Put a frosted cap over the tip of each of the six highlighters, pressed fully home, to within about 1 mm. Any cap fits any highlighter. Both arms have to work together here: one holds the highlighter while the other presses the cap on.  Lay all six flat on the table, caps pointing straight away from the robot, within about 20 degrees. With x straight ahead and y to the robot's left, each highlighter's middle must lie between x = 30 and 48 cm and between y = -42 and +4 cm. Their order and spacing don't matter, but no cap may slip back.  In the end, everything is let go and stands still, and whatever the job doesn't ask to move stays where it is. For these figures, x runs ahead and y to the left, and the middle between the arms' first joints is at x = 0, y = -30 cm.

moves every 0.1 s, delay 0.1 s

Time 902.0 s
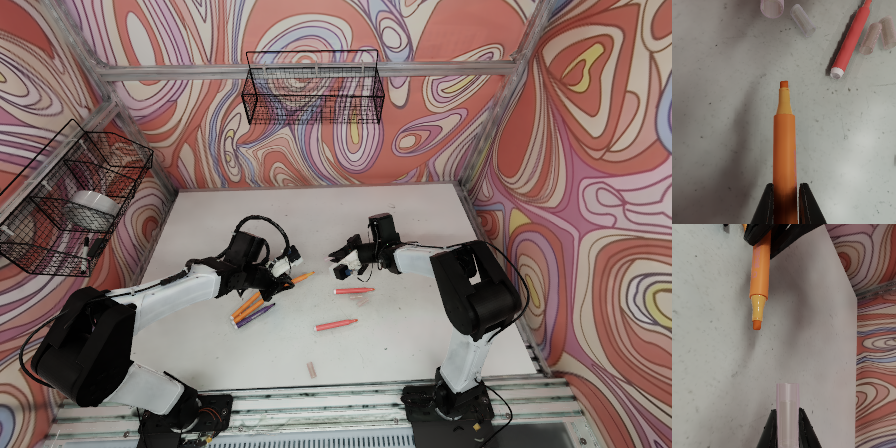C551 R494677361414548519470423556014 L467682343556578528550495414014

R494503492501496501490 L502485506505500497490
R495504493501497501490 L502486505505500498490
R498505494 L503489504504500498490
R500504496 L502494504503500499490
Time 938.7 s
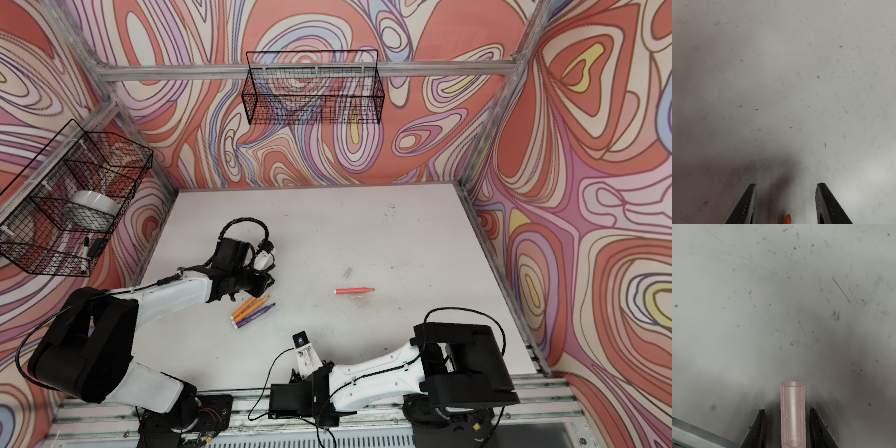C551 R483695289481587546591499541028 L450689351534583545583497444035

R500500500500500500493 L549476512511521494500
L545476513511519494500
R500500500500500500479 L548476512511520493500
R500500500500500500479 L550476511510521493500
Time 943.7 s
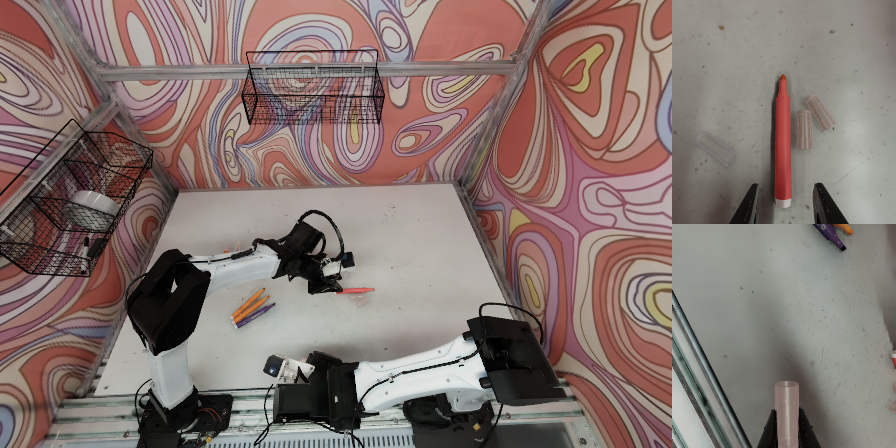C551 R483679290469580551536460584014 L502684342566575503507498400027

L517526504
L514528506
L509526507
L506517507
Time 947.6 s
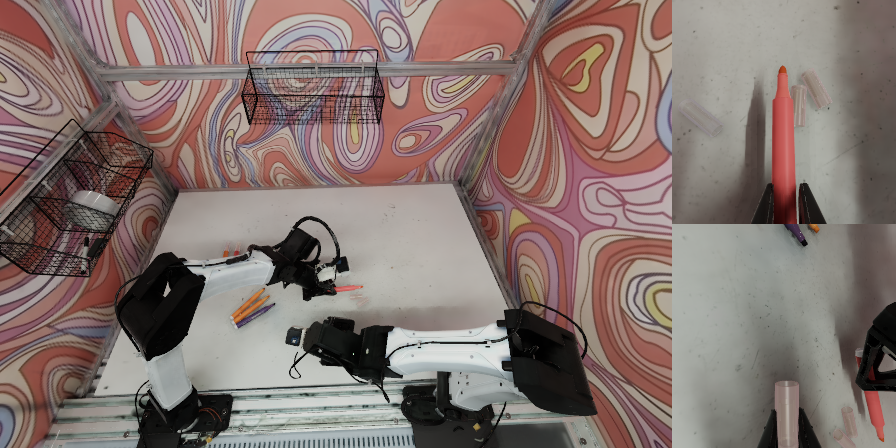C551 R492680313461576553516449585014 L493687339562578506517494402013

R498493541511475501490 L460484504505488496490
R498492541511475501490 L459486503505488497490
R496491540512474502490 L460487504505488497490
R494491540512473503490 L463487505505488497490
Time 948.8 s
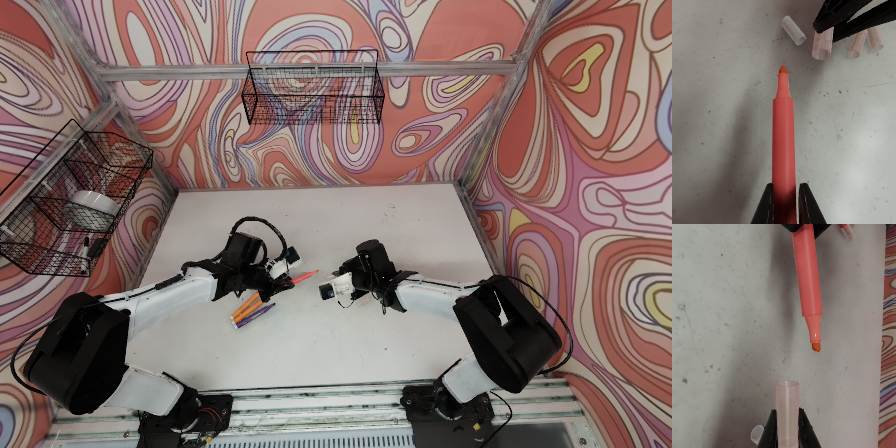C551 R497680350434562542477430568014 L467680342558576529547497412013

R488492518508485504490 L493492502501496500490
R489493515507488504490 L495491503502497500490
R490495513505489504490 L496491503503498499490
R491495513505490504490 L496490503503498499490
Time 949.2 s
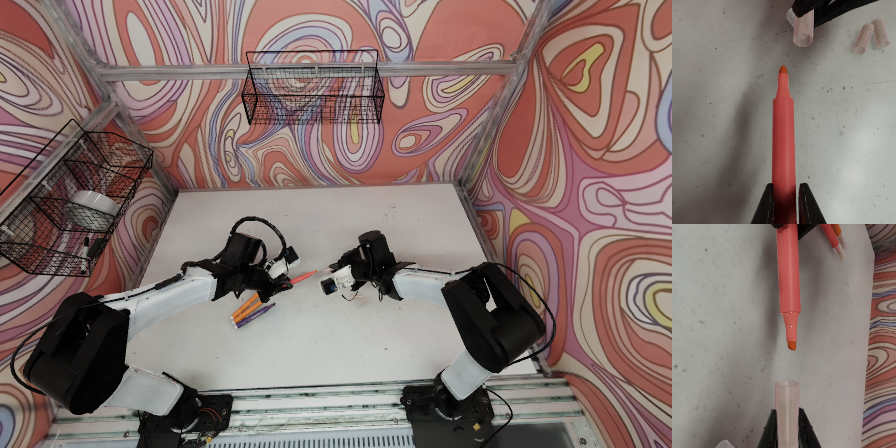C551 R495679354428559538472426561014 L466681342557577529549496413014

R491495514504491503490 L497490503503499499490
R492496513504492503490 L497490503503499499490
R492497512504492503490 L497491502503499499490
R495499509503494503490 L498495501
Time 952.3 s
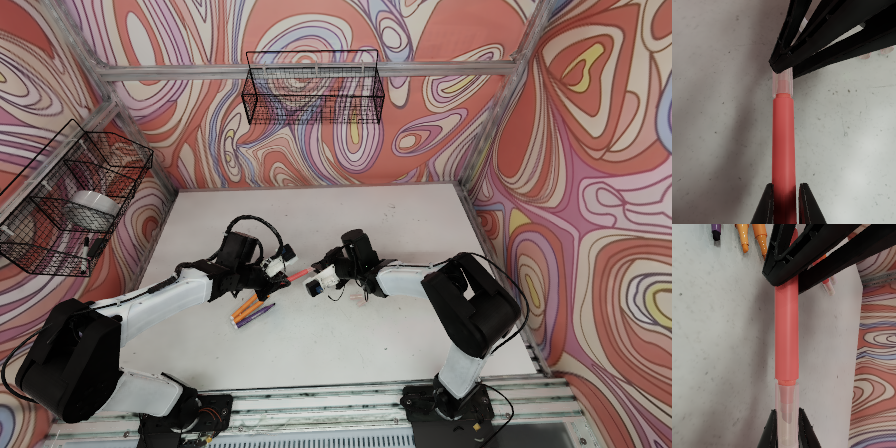C551 R482678354423554534469422555014 L464678343556576532551498414014

R482498490 L502498501
R481497489 L504497502
R479495488502498501490 L505495503
R477494488502497501490 L505495503
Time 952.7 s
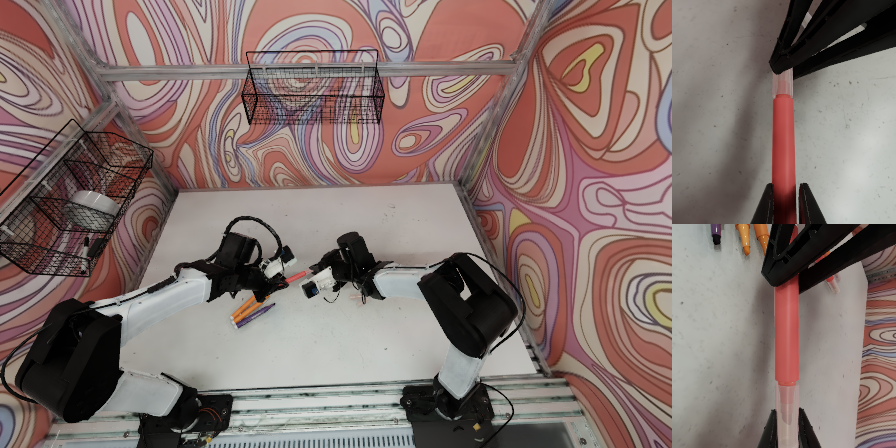C551 R481680353425556535470424557014 L463679342555577531550498414014

R476493487502497502490 L506494503
R475492486502496502490 L507494504502500497490
R475492485502496503490 L508493504502500497490
R475491485502495503490 L509492504502500497490
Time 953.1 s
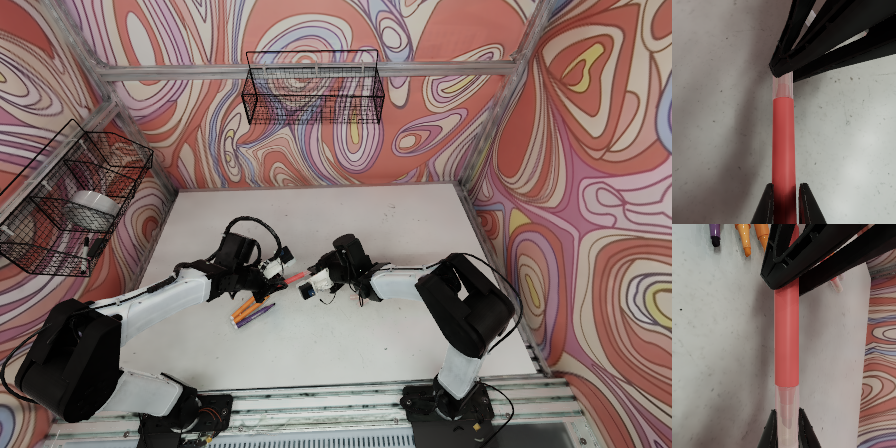C551 R479681352427557537470424558014 L462680342555578530551498414014

R476490486502494503490 L509492505502500496490
R477489487503494504490 L510491506503500496490
R477488487503493504490 L510490506503501496490
R477488486503493504490 L510490506503501496490
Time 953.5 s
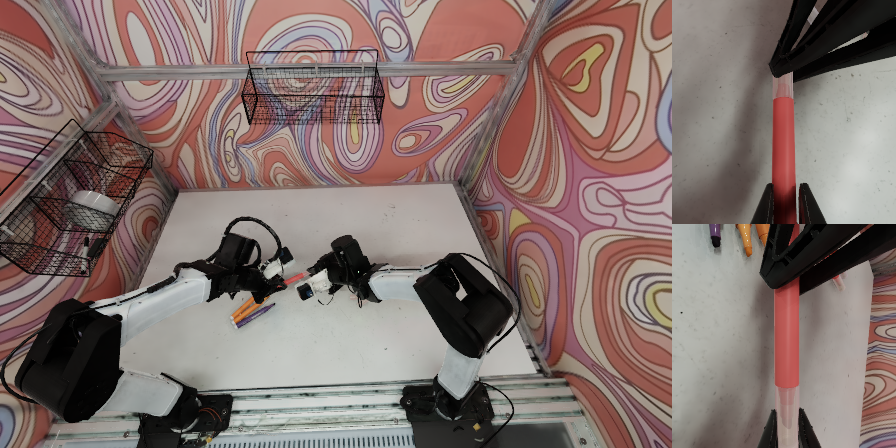C551 R479681352427558537470425559014 L462680341554579530551498414014

R477488486503493504490 L510490506503501496490
R477488487503493504490 L511490506503501496490
R477488487503493504490 L511490506503501496490
R477488487503493504490 L511490506503501496490
R491488494503493504490 L511490506503501495490
R504488501503493504490 L511490506503501495490
R508488502503493504490 L511490506503501495490
R509489502502494503518 L510491505503501496490
R509491501501495503518 L507492504503502497490
R510490498501496502515 L504493503503502498490
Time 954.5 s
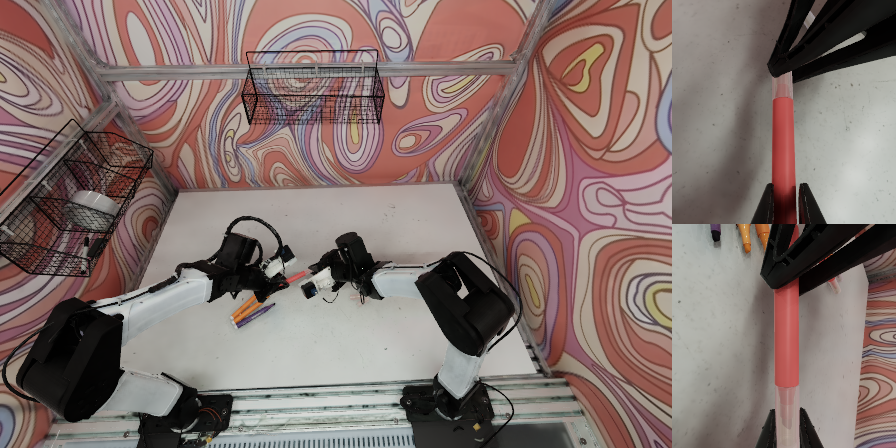C551 R481680354424556535469423556023 L464679342556577531552497415013

R509489495 L500496503
R513485489 L491502506501494501490
R520482485 L483506509500487502490
R522489487495499496506 L472512514499479502490
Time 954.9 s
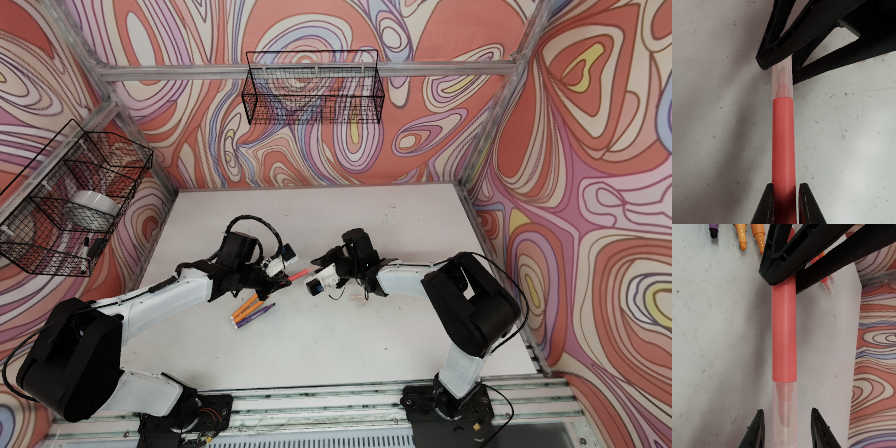C551 R484676354422553534470421554030 L465678344559574533551498414013

R521499491491498491506 L463518517498473502490
R519510495486497485500 L456520519498469502490
R520512497484496482500 L456517521500467502490
R522516496482495479500 L456511522500466502490
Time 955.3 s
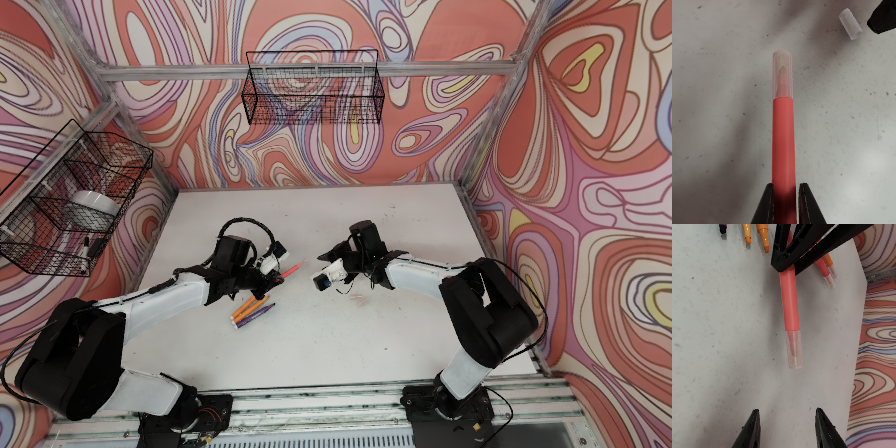C551 R489672356426561530463427557036 L456683348549575544569497428013

R525524492479494476500 L456506522500466502490
R527528488479494474500 L454503522500465502490
R529527486479493473500 L453503520500465502490
R532526486481493471500 L452504519500465502490
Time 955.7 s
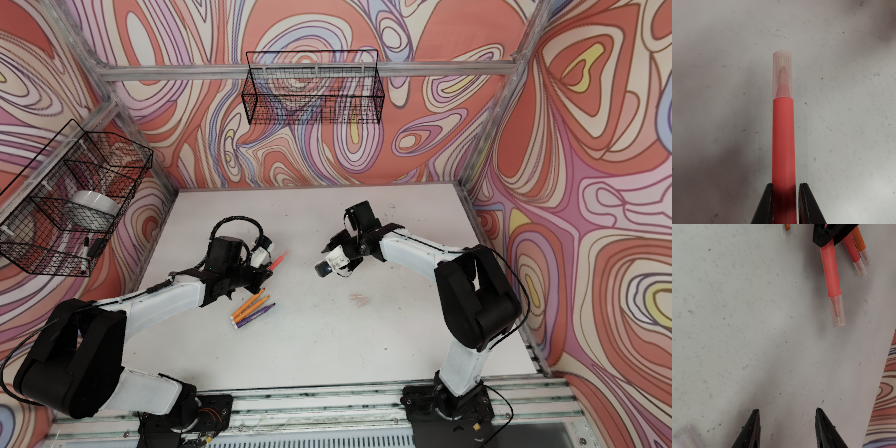C551 R492675360438576517447443563036 L446683355534575556587498450013

R533524487482493470500 L452504518499465502490
R535521487483492469500 L451510517499465502490
R535518485484492469500 L453514517499465502490
R531515483487494475500 L463513513499473502490
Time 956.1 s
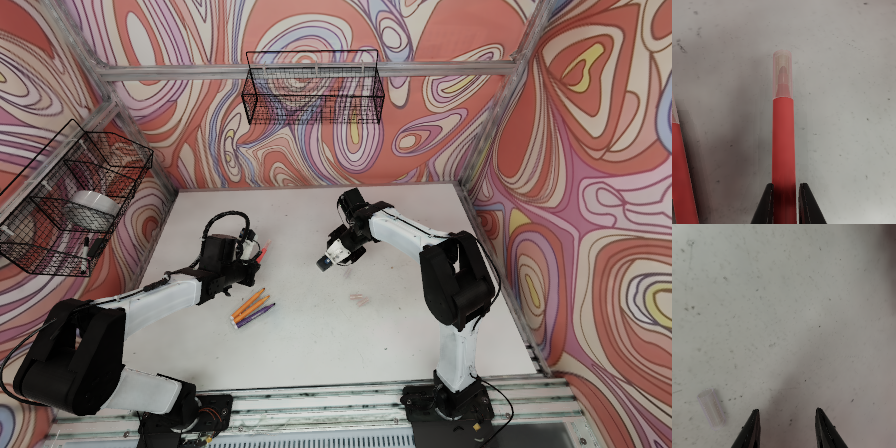C551 R496678363456590506432462563036 L436684360517576563597497476014

R531512482488494476500 L468515511500477502490
R530511482489494477500 L471514510501480502490
R526508486490494478500 L472516510501481502490
R524508485491495481500 L475516507500483502490
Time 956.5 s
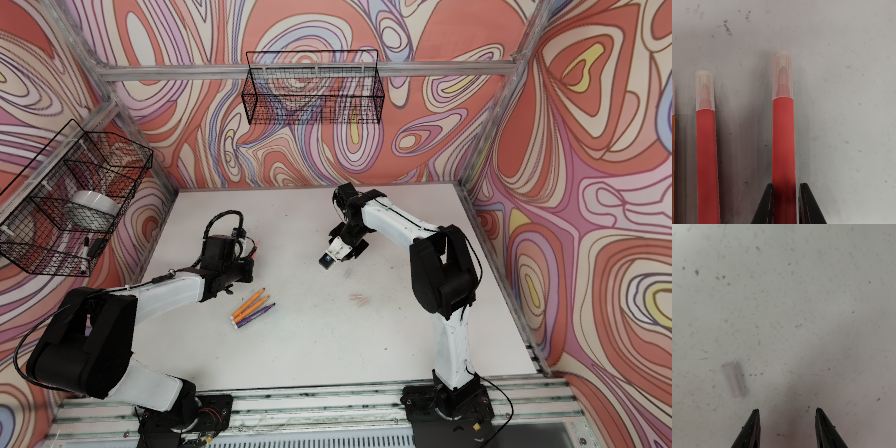C551 R501679364471596500425477561036 L431689363508576565600497492014

R523510484491495482500 L480514504500487503490
R522512484492495483500 L483512501500490503490
R520513486492495483500 L485512499500492503490
R518513486493495484500 L485513498500492503490
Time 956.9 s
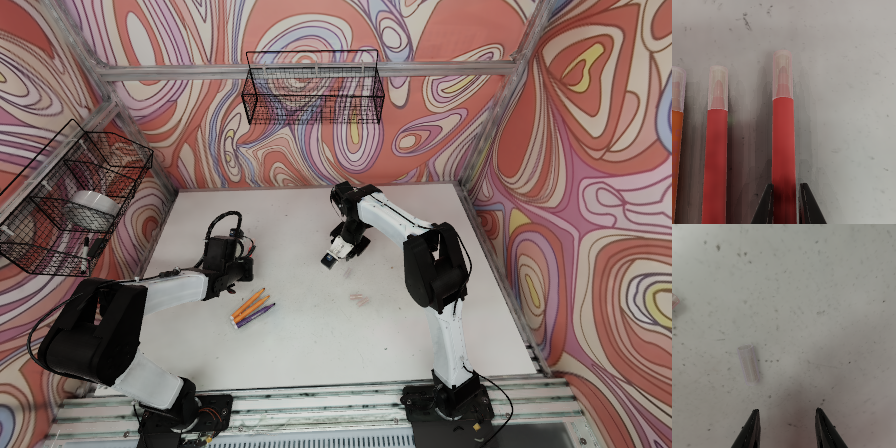C551 R505682364482598497421487560036 L429691365504575566600497497014

R516510486493495486500 L485515496499493503490
R514507485494496488500 L485517494498493503490
R511504484494496490500 L485518493498493503490
R509503484494497492500 L485515493498493503490
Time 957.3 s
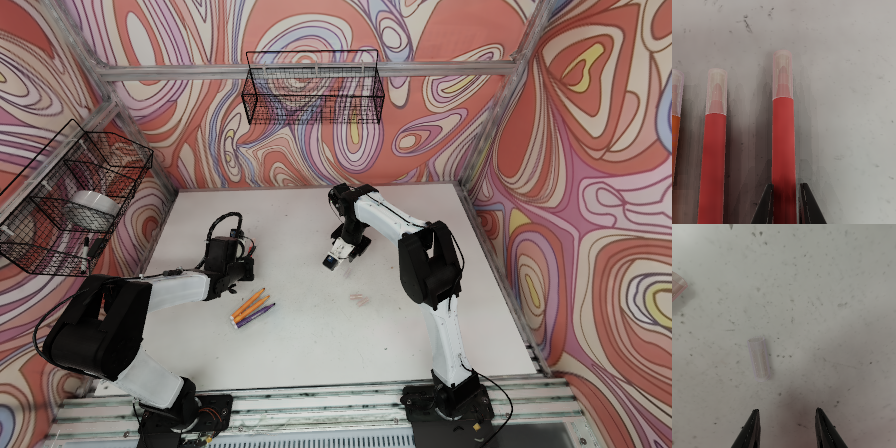C551 R507683365488599495419493558036 L429692365504574567600497497014

R508503484494497493500 L485513493498493503490
R508503485495498493500 L485511493498494503490
R507503486495498494500 L485510493498494503490
R506502490496499496500 L485511492497494503490
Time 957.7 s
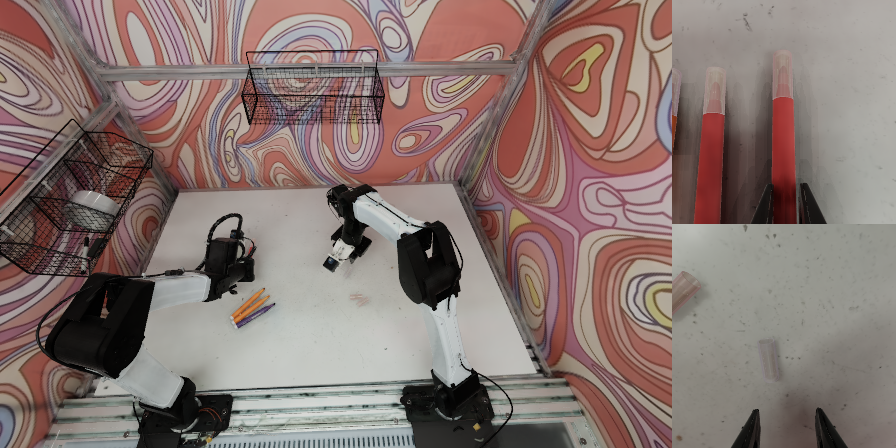C551 R507684363491599493418496557036 L429693366504574567600497498014

R505502493497499497500 L486511492497494504490
R503502497 L488510493497494503490
L492507495498496502490
L495504497499497501490
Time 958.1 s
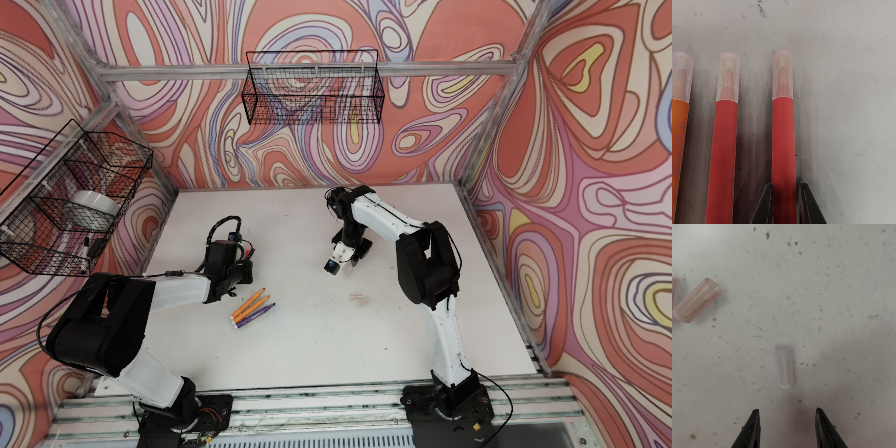C551 R509684361495599490417501556036 L426695364499575566600499502014

L497502498
L498502498
L499502498
L500502499
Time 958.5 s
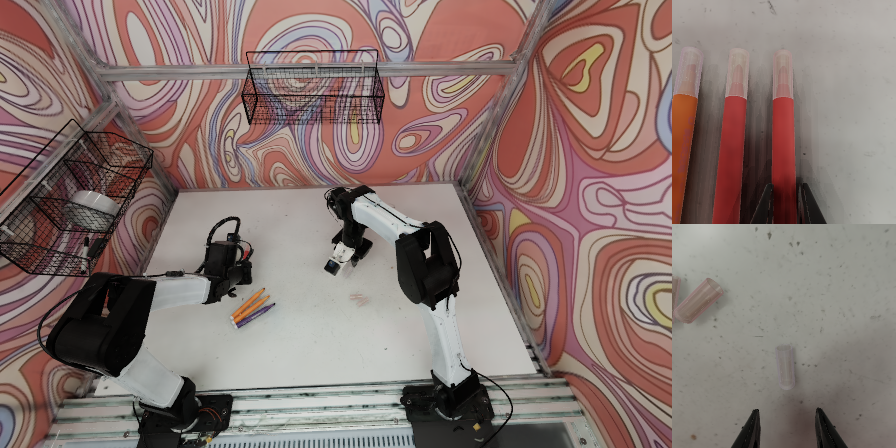C551 R509684361495599490417501556036 L425695364498575566600499504014

L501501499
L500501499
L500501499
L501501499
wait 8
R499505498498502502495 L500501499499501500514
R497511495495504504495 L500501499499501500512
R497519492493506506500 L500487499499501500510
R497527489491507506500 L500472500
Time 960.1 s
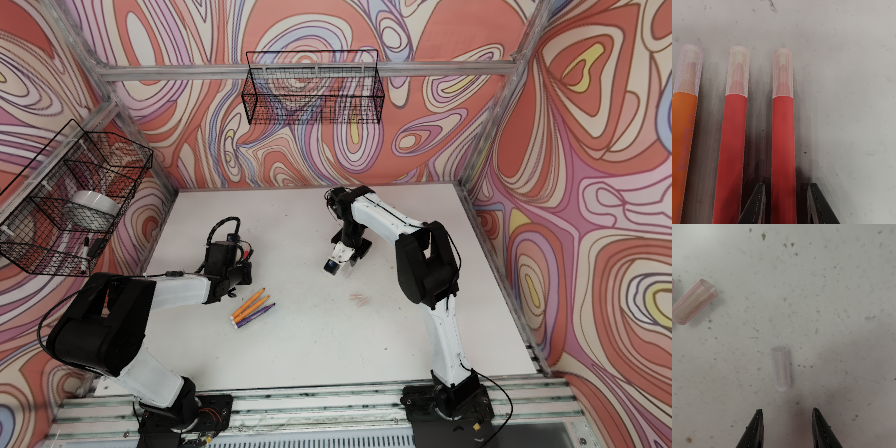C551 R507686361492599489417500556032 L425695364498576565600500504025

R499530491492506505500 L502466493499505500500
R500530496495505504500 L505460491501509499500
R501520499497504503500 L510468483501517499511
R501511500498504502500 L513479475499523499511
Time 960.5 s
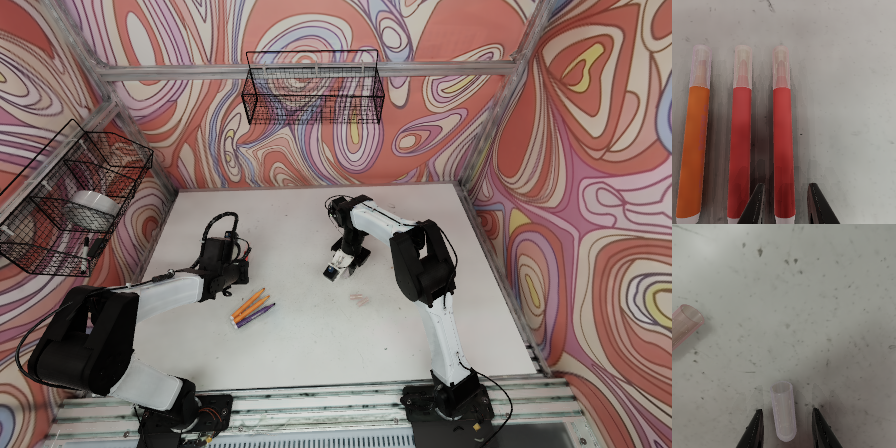C551 R507694358490598483419501558032 L426688359501579562600500498029

R501504500499504502500 L515487469497527500506
R502502499499504501500 L516493463496530501500
R503502498498503501500 L517495462496531501500
R504502497498503500500 L518494462497532501500
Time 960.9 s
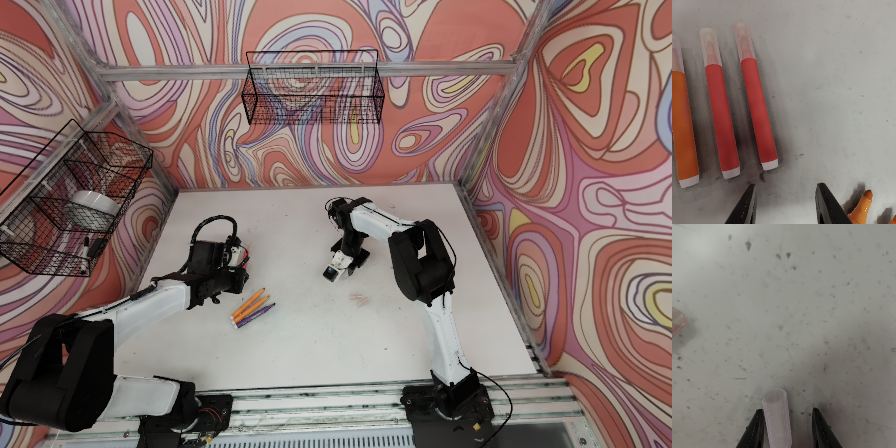C551 R506695359488598484419500558032 L428686350513582555598500478035

R503502497498503500500 L518494462497532501500
R503501497 L518494461498532501500
R501500498499501500490 L518495460498532501500
R500499499500500500490 L517496459498532501500
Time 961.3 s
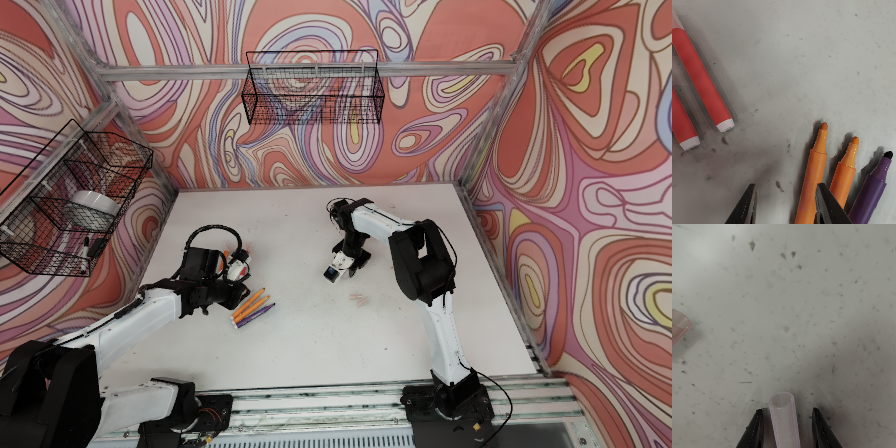C551 R507696358488598483420501561027 L432686337526586543586499449035

R500498500500500500474 L516496465499529501500
R500498500500500500479 L514496471499525500500
R500498500500500500488 L511496481501518499500
R500498500500500500488 L509495490502512498500
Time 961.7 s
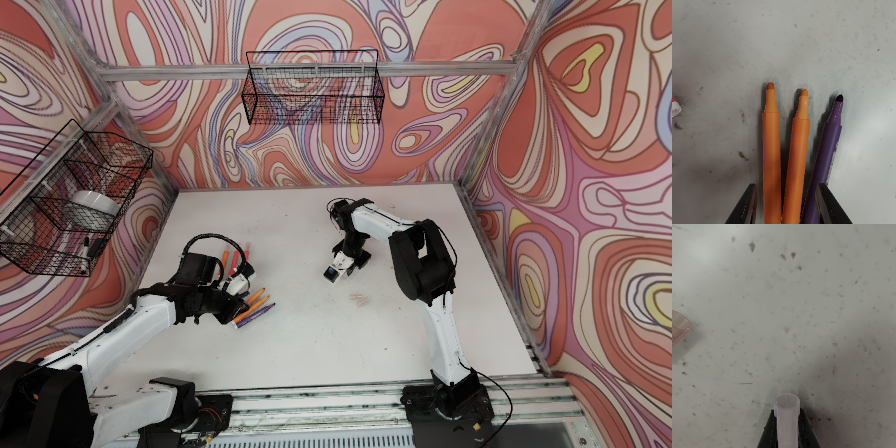C551 R507696358488598483421501561014 L434686328532589532573498432035

R500499500500500500488 L508494496504508498500
L508493499504506497500
R500485500 L508493501504505497500
R500475500 L508493502504504497500
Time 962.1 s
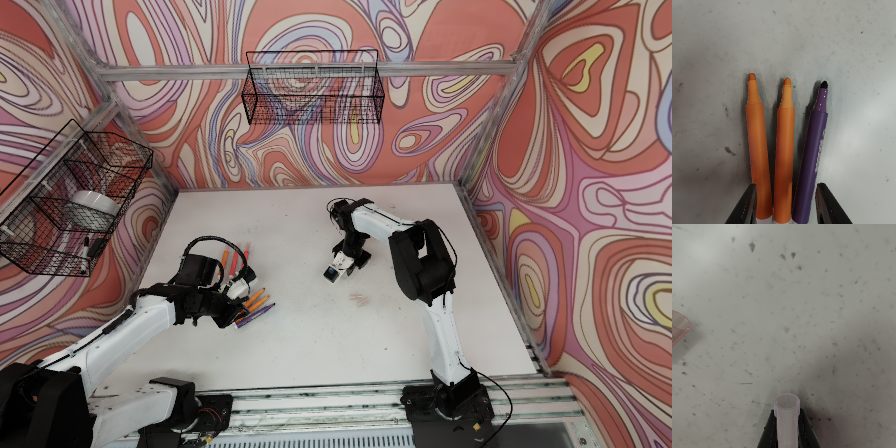C551 R507696358488598482421501561014 L435686327533589530570498429035

R500471501 L506493502504503497500
R499469501 L504495502503502498500
R500470499 L502497502
R501470499501501501490 L501499502
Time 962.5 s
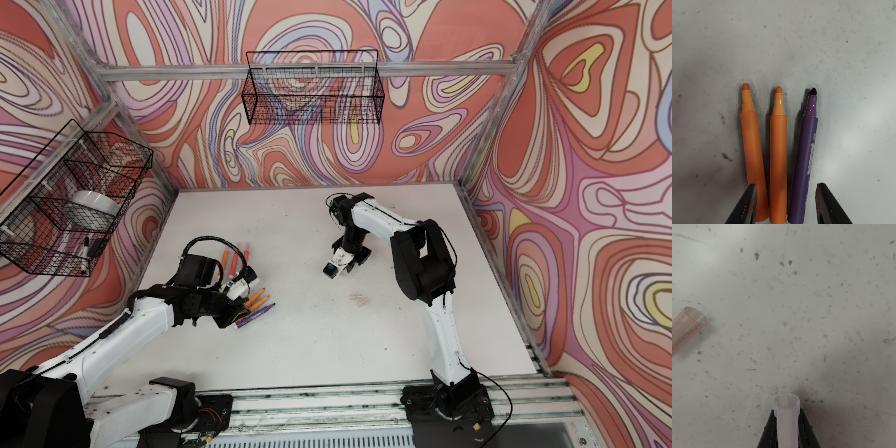C551 R507690359489598481421502561014 L436684327536588531568498427035

R500471499 L501500502
R500473500
R500477501
R500480501502506501490
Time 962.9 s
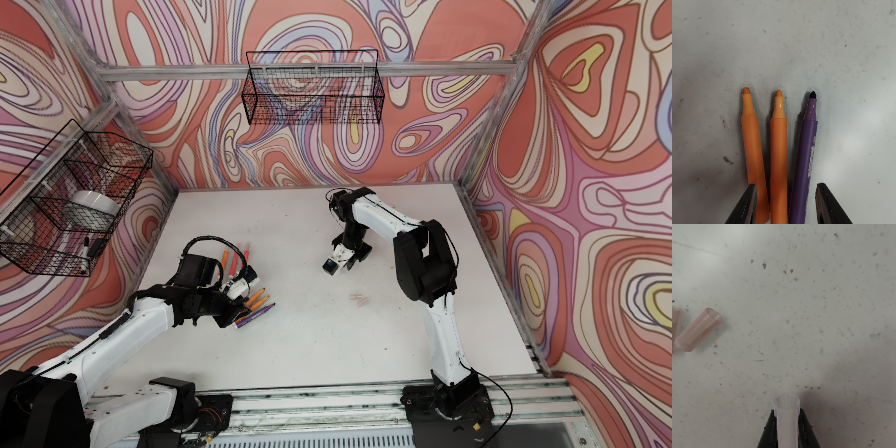C551 R507686358488597481421503561014 L437684327537587532568498426035

R500482501502512501490
R500481501503515501490
R500480501502515501490
R499481501502514501490
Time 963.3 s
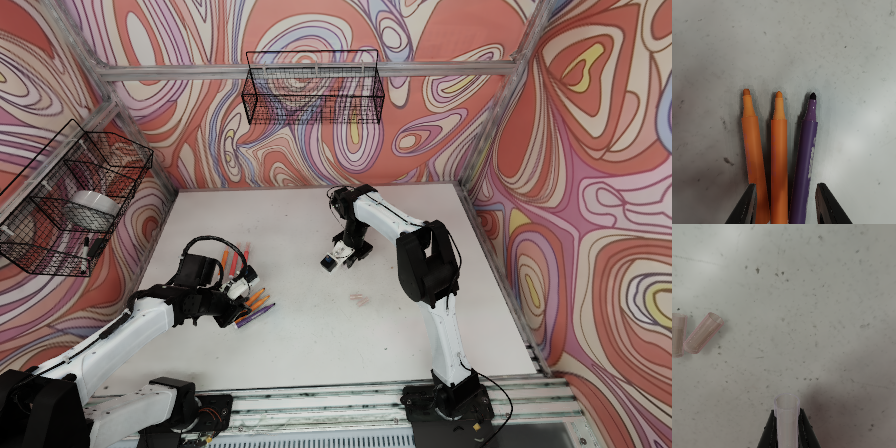C551 R507683358487598483428503570014 L437684327537587532568499426035

R499485502502510501490
R499488501502506501490
R499489501503503501490
R499489501503502501490
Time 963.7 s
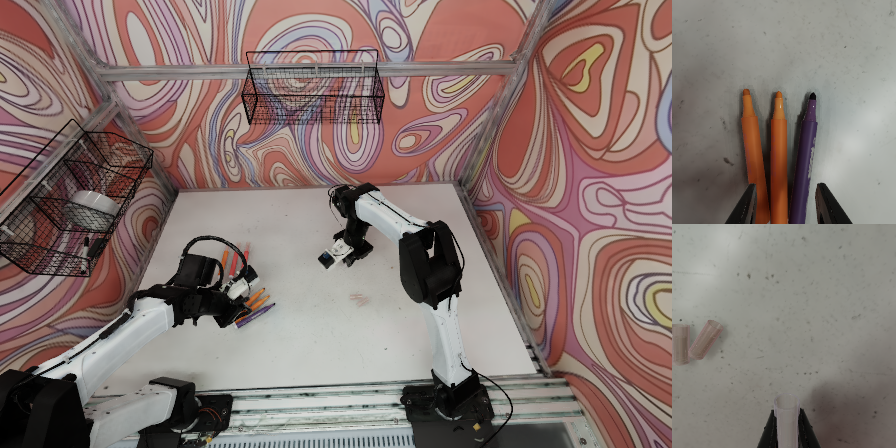C551 R507682358486598483434504575014 L437684327537587532568499426035

R499489501503501502490
R499490501503501502490
R499492501
R499496501
